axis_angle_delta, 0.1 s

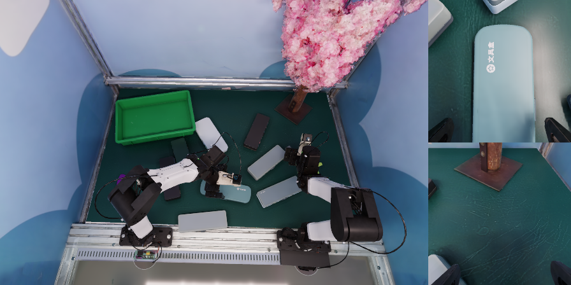R 368 -330 69, 81 -20 -55, -17 -98 10, 92. L 200 5 48, -8 -50 -86, -99 16 0, 92. Camera -88 38 989, 46 1 -89, 3 -100 0

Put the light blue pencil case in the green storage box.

left position: -0.1 0.2 0.0; rotation: 0.83 0.56 -0.04 0.5
